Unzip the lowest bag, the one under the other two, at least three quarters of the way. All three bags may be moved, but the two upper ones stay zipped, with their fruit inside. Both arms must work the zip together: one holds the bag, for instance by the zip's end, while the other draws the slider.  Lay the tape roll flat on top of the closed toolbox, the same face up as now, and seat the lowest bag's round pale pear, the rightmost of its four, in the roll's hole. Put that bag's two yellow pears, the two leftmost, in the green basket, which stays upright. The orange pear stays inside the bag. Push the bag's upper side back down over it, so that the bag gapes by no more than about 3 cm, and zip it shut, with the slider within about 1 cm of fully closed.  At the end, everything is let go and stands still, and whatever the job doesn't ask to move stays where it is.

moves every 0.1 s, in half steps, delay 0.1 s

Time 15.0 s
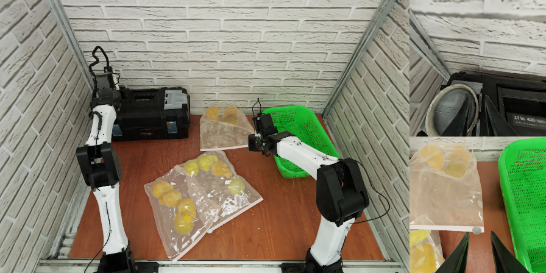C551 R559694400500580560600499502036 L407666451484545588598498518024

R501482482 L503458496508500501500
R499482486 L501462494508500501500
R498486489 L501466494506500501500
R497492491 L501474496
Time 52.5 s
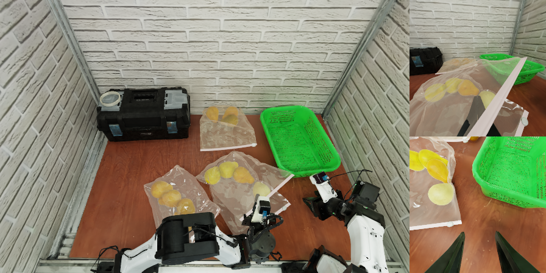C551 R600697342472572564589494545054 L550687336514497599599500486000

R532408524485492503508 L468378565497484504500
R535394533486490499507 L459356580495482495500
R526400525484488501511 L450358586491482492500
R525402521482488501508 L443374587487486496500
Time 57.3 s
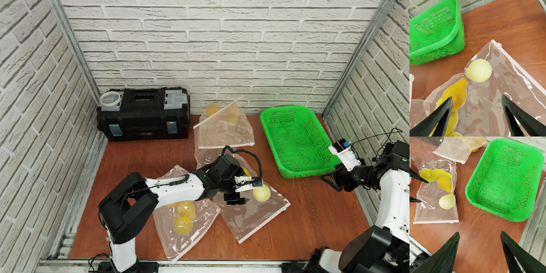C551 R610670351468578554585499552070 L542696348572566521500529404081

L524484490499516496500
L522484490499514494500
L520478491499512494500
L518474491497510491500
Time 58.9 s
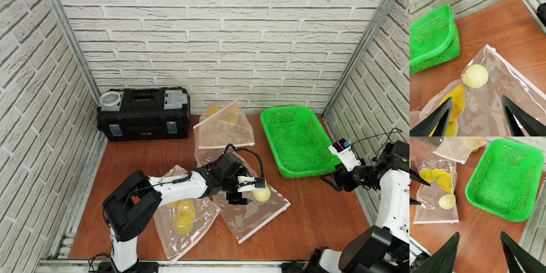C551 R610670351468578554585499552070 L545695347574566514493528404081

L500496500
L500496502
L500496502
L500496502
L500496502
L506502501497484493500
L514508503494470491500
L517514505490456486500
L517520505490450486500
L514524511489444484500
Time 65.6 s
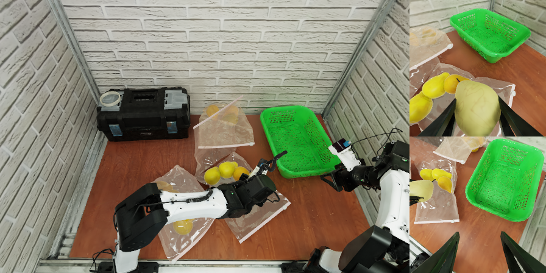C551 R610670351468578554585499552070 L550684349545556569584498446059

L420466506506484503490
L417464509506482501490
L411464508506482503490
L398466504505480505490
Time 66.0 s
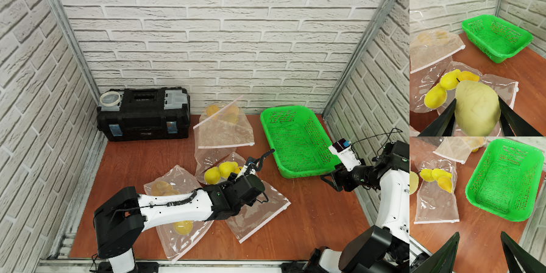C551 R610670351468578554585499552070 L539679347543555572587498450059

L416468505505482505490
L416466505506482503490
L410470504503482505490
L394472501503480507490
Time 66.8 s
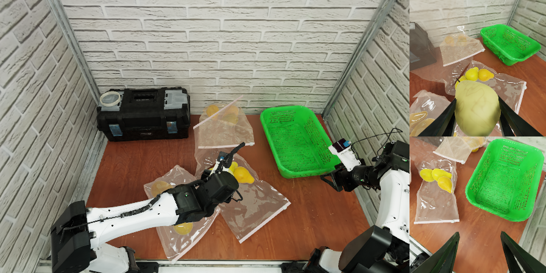C551 R610670351468578554585499552070 L518668346536551578592497460059

L412480502503484509490
L414480505503482509490
L409486508502482511490
L397486510502480511490
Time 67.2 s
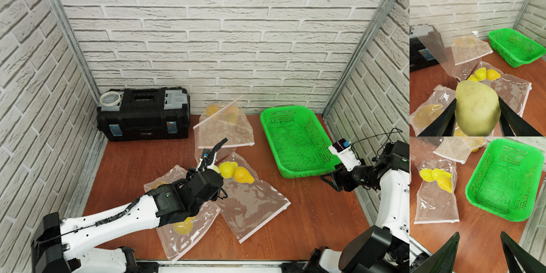C551 R610670351468578554585499552070 L507663345531550581594497466059

L389482516503480509490
L392480521503482509490
L400486524502484511490
L410496526500490512490
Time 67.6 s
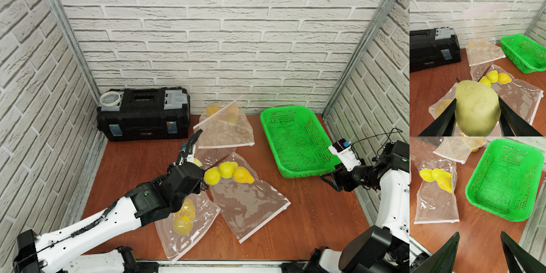C551 R610670351468578554585499552070 L491657349522548585597496477059

L417500532498492512490
L421500534498494512490
R475500506497510504500 L428500540498496510490
R449500511493518507500 L433500545499498508490
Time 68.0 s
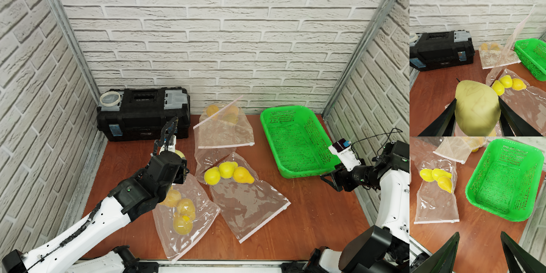C551 R609670351468578554586500552070 L477656355513548587599498486059

R428500515490526508500 L438500552501500506490
R455496514493526505500 L465498536501504504490
R467498516493534505500 L470498543503504505490
R466502520491538504500 L466498553503502505490
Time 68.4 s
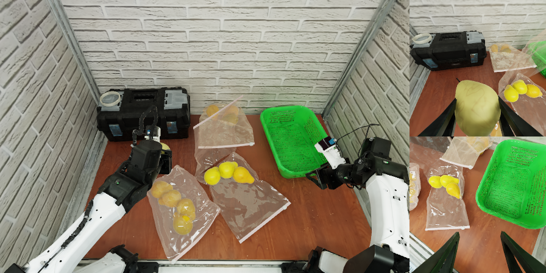C551 R598670352466578553588506548070 L466656362508549587600499491059

R449502523489540504500 L449496568504498503490
R464498520493536503500 L461490556
R471496523493540503500 L467478557508502499490
R467496524493542503500 L464466563512502500490
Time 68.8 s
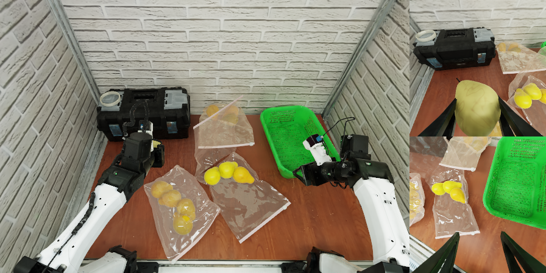C551 R588671353469580551592512538070 L458659370504552586600500495059

R452496528493542503500 L450462574514498501490
R467494526498538502500 L460466562512498500490
R472492531498542502500 L462468562512500500490
R465492534497544504500 L460466566512500500490
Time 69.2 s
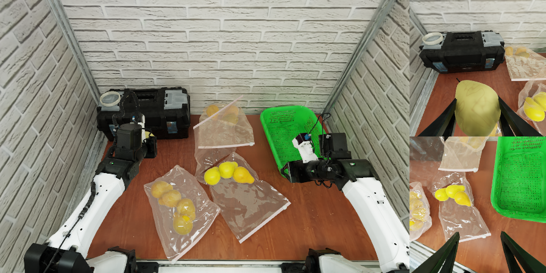C551 R578672354473583550595516525070 L450659378501551586600500499058

R450490538497544504500 L446466575514496503490
R465480538504538503500 L456468561512498502490
R466476543506542503500 L458468562512500502490
R460478543505542505500 L453466567512498502490
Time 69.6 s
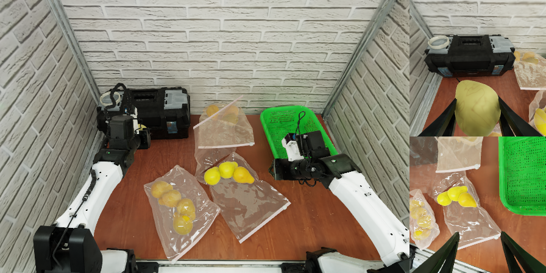C551 R569674355477586546597519512070 L442659387498550587600499503058

R443482543503542505500 L441466577514496503490
R458482539505536505500 L454472563512496502490
R463486538507540505500 L454474561511498504490
R459488535507540505500 L452470564511498504490
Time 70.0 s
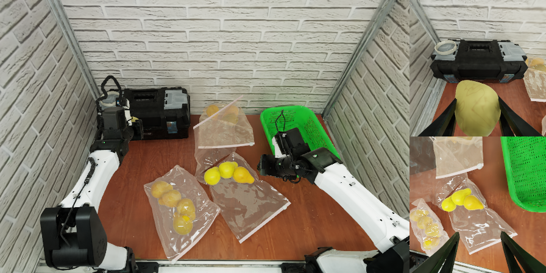C551 R560675357481588544598522498070 L435659396494549587600498507058

R443492536507540505500 L439468576511494504490
R453490536508534503500 L448472562509496504490
R457494535508534503505 L450474560509496504490
R455498535509536506505 L448476564509496504490
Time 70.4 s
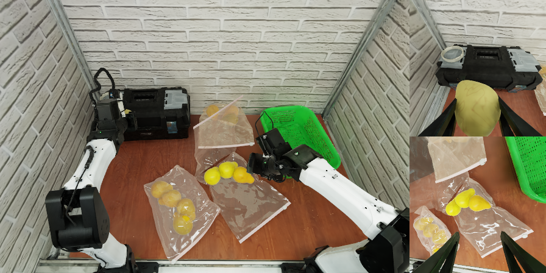C551 R551678358485589543596523485071 L427658405491547588599498511058

R443506532507536505500 L438476574509494504490
R454502530509530504500 L446480559508496503490
R454504530509532506500 L446482559508496503490
R450506531509534506500 L444480561508496503490
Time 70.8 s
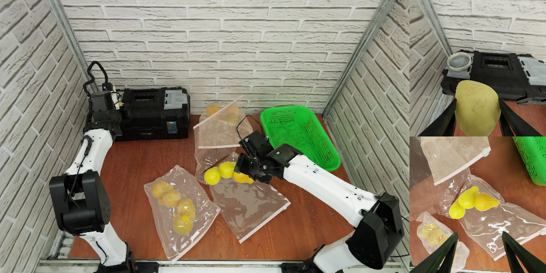C551 R543682358488590541593524474075 L419657414487546588599498516058

R437514531509534506500 L434480571508494503490
R448510529509528504500 L445490555504494503490
R450512528509530506506 L446496553502494502490
R448510529509532506506 L445498555500494502490
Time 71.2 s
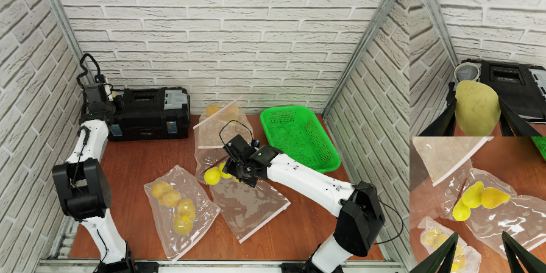C551 R534688358491591539589525463076 L410655424483543589598498519058

R440512530509532506500 L438498562502492502490
R449514525508528503500 L442504548500492502490
R457512523508526503500 L461510523
R465506524510524502500 L478510508
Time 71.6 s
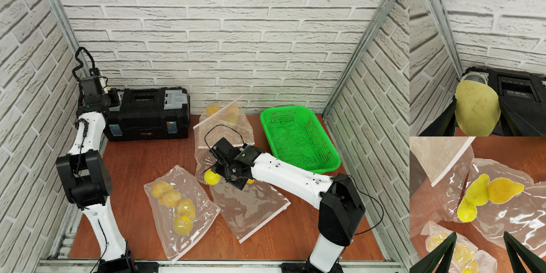C551 R525692359492592538584527453080 L403654433480541589597498523058

R465504524510522502500 L487504502
R470504521510520500500 L487502504
R476504520511518498500 L487500504
R482502521511514498500 L487500504
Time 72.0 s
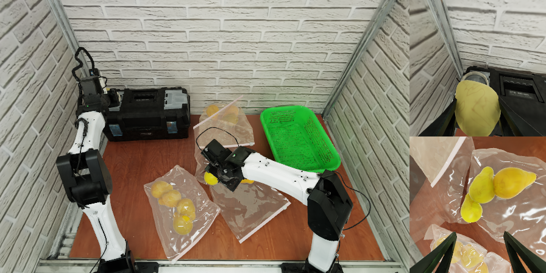C551 R520695360493592537579528446080 L403655433480542589597498523058

R484500519511512498500 L489500504
R484500519511512498500 L489506502
R482500519511512498500 L496506501
R482498519511510496500 L500506500
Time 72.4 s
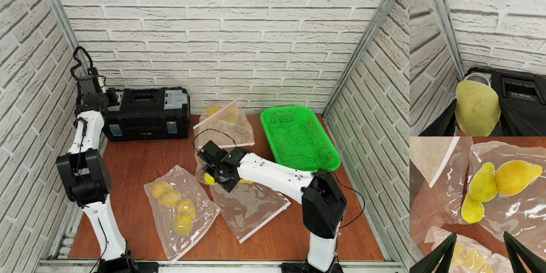C551 R517697360493593537577529443080 L401654433479542589597498524058

R488496520511508496500 L500502500
R494494519511508494500
R499492518511506494500
R499492516511506494500
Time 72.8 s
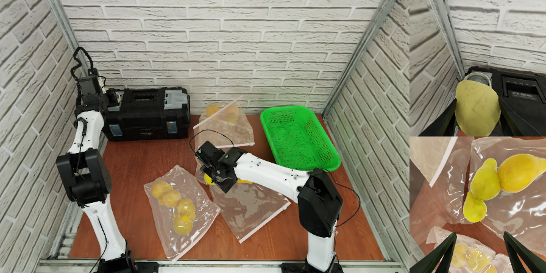C551 R515697360493593537575529441080 L401655433479542588597498524058

R501494516510504492500
R501494516510504492500
R501496514509504494500
R505498507507504495500
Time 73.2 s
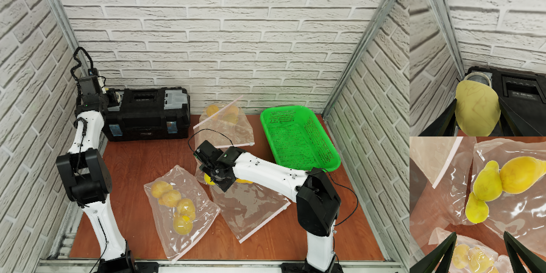C551 R515697361494592539575530441080 L401655433479542588597498524058

R505498505505502497500
hold
hold
hold
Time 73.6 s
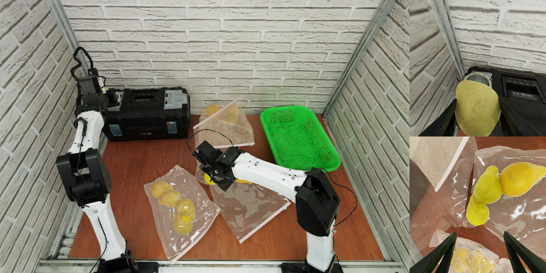C551 R515696362496591542575530441080 L401655433479542588597498524058

hold
R492528509 L493506525
R486554520 L485514550
R481576527 L480522567
R484586532 L480536565
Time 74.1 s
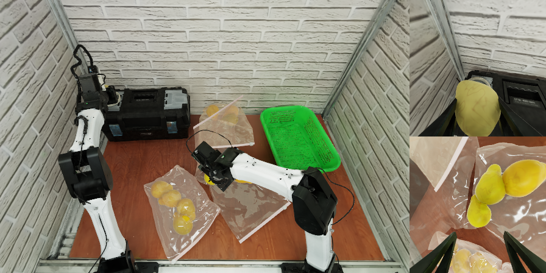C551 R514700364496591542575530441080 L400654439479539589597498524058

R488578530 L483546548492500499490
R492566531 L488544532492500499490
R495556530 L493546515494500499490
R497554528 L494542509
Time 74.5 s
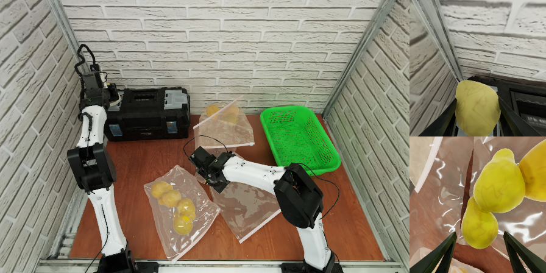C551 R512711368497591542575529440080 L397660447479540589597499524058

R499540518 L497530504
R501528508 L497524504
R502516500496498501467 L497522504498500500527
R502512498496496501467 L497518504498500500527
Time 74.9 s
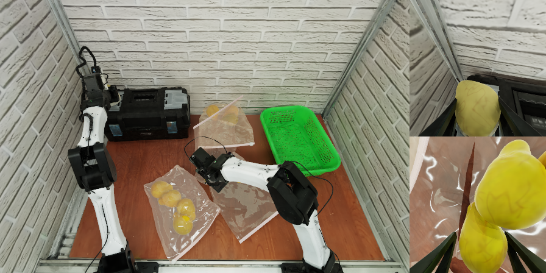C551 R511716371497590543575531441073 L397662448479541589597499524062

R503512496496498501482 L498520502498500500517
R505512493494498499493 L498520502
R505510493494498497493 L498520502
R506510491494498497493 L498518502
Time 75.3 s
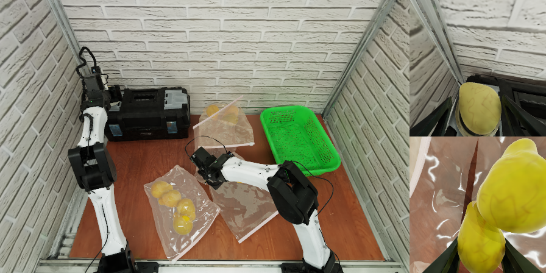C551 R511716371495590543574532441055 L397663448479541589597499524083

R506508491 L500512500
R506508491 L500506500
R506480487 L504482489
R507450483 L508458477
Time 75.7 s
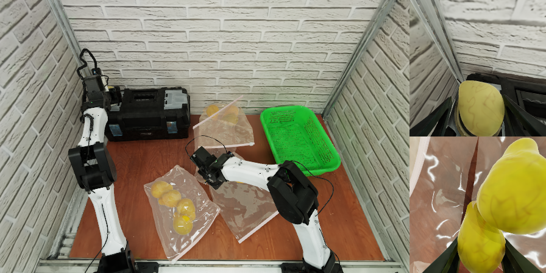C551 R511716371495590543575532442055 L396665448479542588597499524083

R508422479 L510438467
R508396479 L512416455504500501500
R501370484 L516388448506500501500
R491350492510502510490 L516368444510500502500
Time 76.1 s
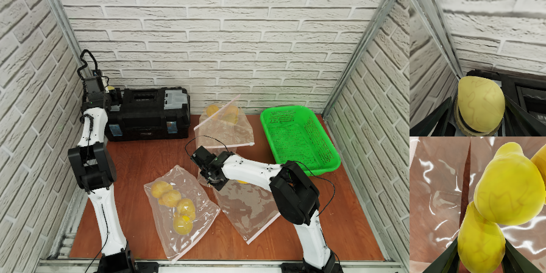C551 R514713367500593536577523440055 L397665446479545587597499524083

R486370499514502513490 L512382455512500502500
R486400501514502513490 L510412465508500501500
R489432504512504510490 L509442475
R489444506510504510490 L506462479
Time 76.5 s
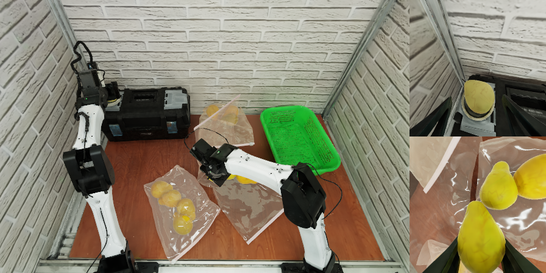C551 R514703366500593536577523441055 L398654442479541589597499524083

R484444511512504510490 L506462481
R481442513514504513490 L505460483
R481446513514504513490 L505456485
R490458510513502508490 L504454487506500501500
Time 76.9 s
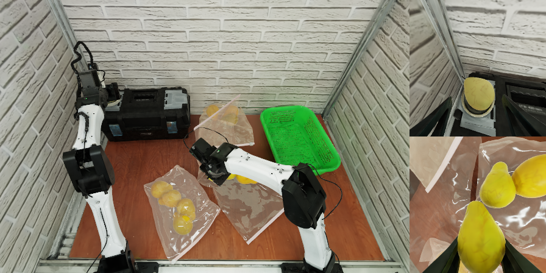C551 R514700366499593537577524440055 L398655441479543588597499524083

R494472511509502506490 L503460492508500501500
R498488510506502501490 L500472498506500501500
R499500508 L500490502
R499504504 L499502504
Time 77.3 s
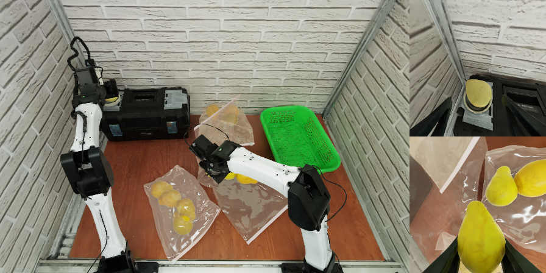C551 R512695367496591541575529441055 L399649440479540589597499524083

R500506502 L499510504
R500506502 L499510504
R500508502 L499510504
R500508500 L499510504
R500508500 L499510504
R500508500 L499510504
R500508500 L499510504
R500508500 L499510504
R526500511499496496490 L512506488498510500490
R553490522499494492490 L525504472496522499490
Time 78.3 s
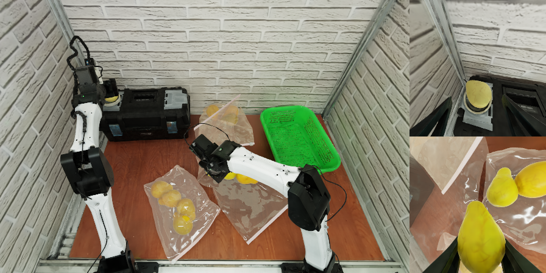C551 R512695367496591541575530441055 L399648440479540589597499523081

R576484528500490490490 L538500456496530499495
R571482523500492490490 L534480459500526502500
R572474517499490492490 L538456458506528503489
R572466515499486492490 L545450455507532505489
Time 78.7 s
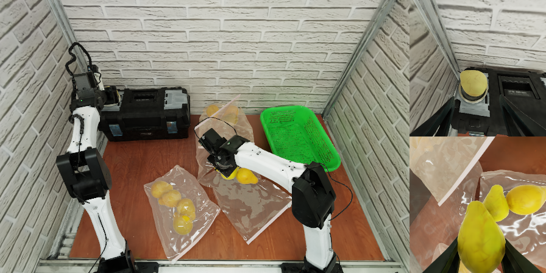C551 R522694373500591542577527441055 L402653435490545589599497513071

R583466515500484490490 L550464446503536505494
R568474508497486491490 L538474458501530504500
R570476509498486489490 L540478457502530502490
R570478507496484489490 L545488451498532502490
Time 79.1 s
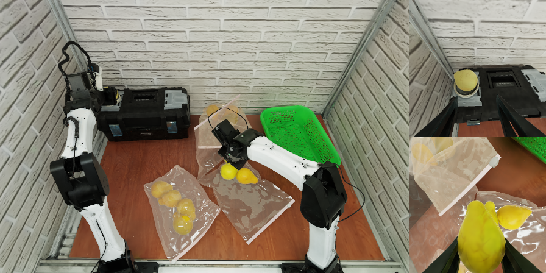C551 R532690378503590543579524444055 L407647429502543590600497499061

R580476508496482489490 L554492441496536501494
R566476504496486491490 L546488449496530501500
R570478507496486491490 L548490448498532502489
R570482509496484491490 L553496445496534501489
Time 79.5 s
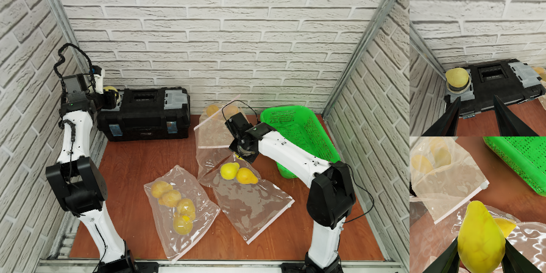C551 R543687383506590544583520448055 L412646424514543589599498485051

R577480514496482491490 L559504435492538501494
R559478509497486493490 L548502448494530501500
R561480511499486496490 L550504446496532501493
R560480515499486496490 L553508443496534501493
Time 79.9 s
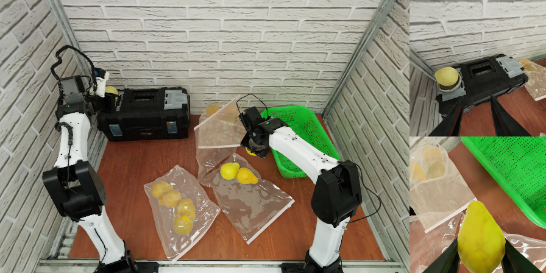C551 R555686387510590542586514450055 L417645418527544586596498471042

R569478523500486498490 L559512435494538501500
R556478518502488500490 L548508446496530499500
R553478522504488501490 L551510444496532499493
R552478530504486501490 L555514443496534499493
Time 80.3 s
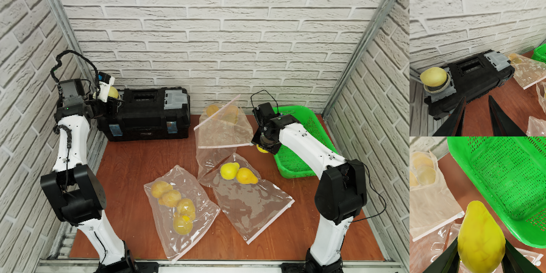C551 R566686391512591540587510452055 L423646412538545580591498458035

R558480537506486501490 L562516436496538499500
R547480533506488503490 L552514447496530499500
R550488536504488501490 L557514443496532499493
R550496540502486500490 L563516442498534500493
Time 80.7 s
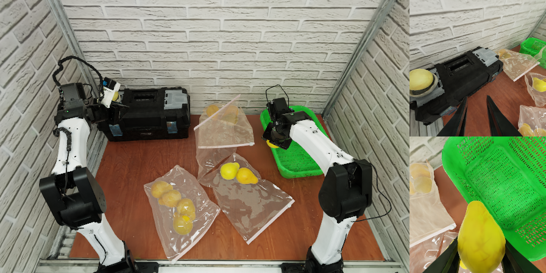C551 R577684395513590542588509454055 L429648406549546574584498446029

R557502547502486500490 L573522434496540499500
R546508537500488500490 L559518444496532497500
R548510535500488500490 L565516443496534497494
R550508540500486500490 L568518437496536497494
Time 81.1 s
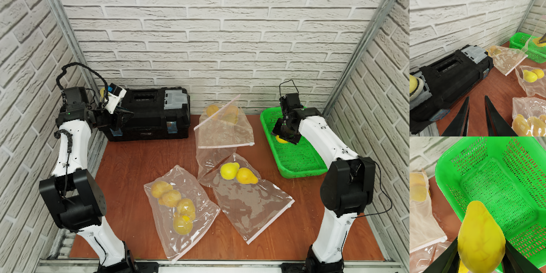C551 R587684401514589543590507456055 L434650401558547567576499435023

R558504547502486500490 L576522428496540497500
R546504539502488500490 L564516438496534497500
R550506536502488500490 L564516437494534497493
R550506540502488500490 L567518435494536497493
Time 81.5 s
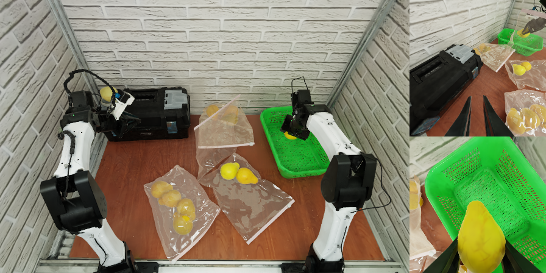C551 R597685406515589543591505458055 L441653395566547558566499425017

R558506547502486500490 L574522428494540497500
R546508537502488502490 L562518436495532495500
R549520533500488500490 L568520429495536495500
R546528535498486500490 L573520422495540495500
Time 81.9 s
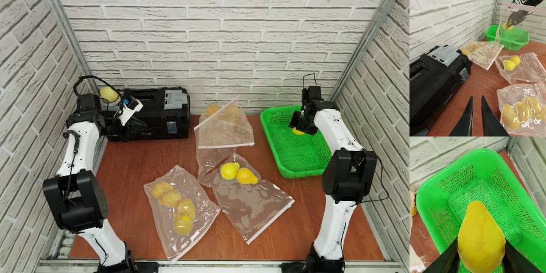C551 R607685413516588544592503460055 L448656390573548548555500416012

R540528540500486500490 L573518422495540495500
R528546538500488502490 L578520417493544495488
R523560533499490504490 L579522413493546495488
R514556533501492504490 L572520418491542494500
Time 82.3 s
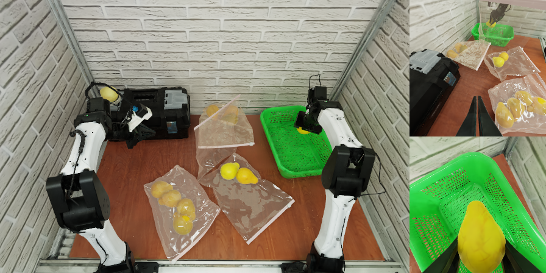C551 R614690417517589543593501463055 L457659383580549534539501408001

R506564534503494505490 L553518434489530492500
R498562532505494505490 L531512453487516492500
R495558530507494505490 L519512463487510492500
R494560523505494505490 L516510468487506492500
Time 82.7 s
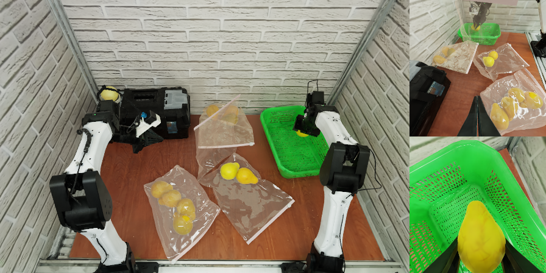C551 R616699421517589543593500464055 L464660378583550524526503403000

R491562515501494506490 L516508470487506492500
R492558511501496506490 L516508470487506492500
R493550507501496506490 L511502475489504492500
R493544505501496506490 L507500483493502495500
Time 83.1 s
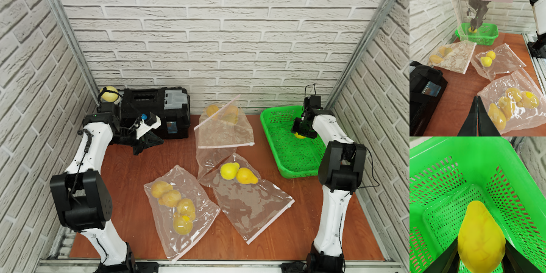C551 R616705423517588544593500464055 L464661376585549521525499403000

R493536505501496506490 L504498491
R491536503499496506490 L503498496
R492540501499496506490 L500496498
R492544499497496506490
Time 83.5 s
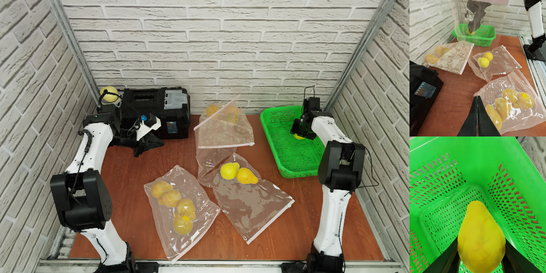C551 R616707424517587545593501464055 L465662374586548519524496403000

R492544497497496506490
R492538497497496506526
R492532497499496508526
R492528497499496508517
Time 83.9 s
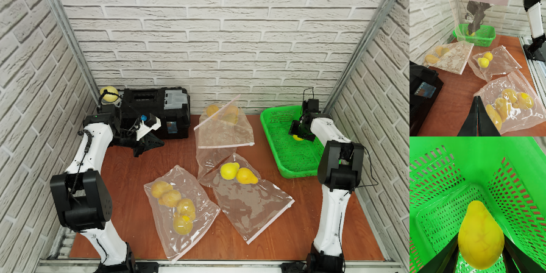C551 R616709424517588545593500464071 L465661374586548519524496403000

R492528497499496508500
R491528494497496506500
R491526494497496506500
R493522495497496506500
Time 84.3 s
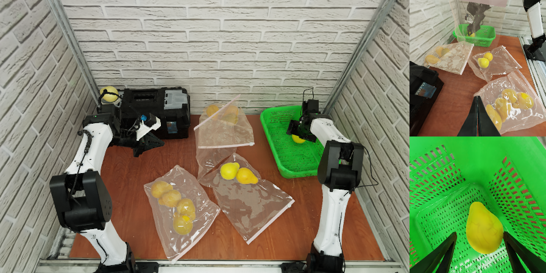C551 R616710424517587545593501464079 L465661374586548519524496403000

R496516497
R496508499
hold
hold
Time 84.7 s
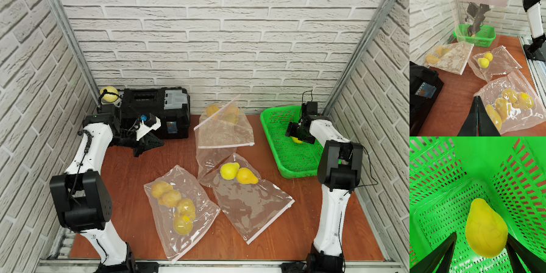C551 R615713424514588545594503466079 L465661374586548519524496403000

hold
R504472489
R504444476
R506424469
R505394460
